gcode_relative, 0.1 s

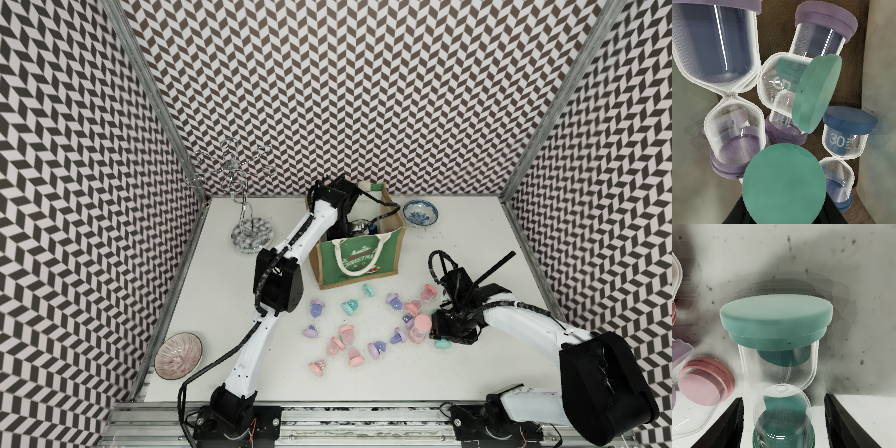R 194 -216 25, 3 15 -99, -10 -98 -15, 53. L 454 57 76, 10 -10 -99, -99 -8 -9, 35. Camera -112 62 883, 63 1 -77, 0 -100 -1

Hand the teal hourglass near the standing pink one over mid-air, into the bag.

T1 G91 G1 X0.0 Y0.0 Z0.0 A0.0 B0.0 C0.0 S48.8
T2 G91 G1 X-0.1 Y0.5 Z-2.1 A0.1 B0.4 C0.0 S21.8
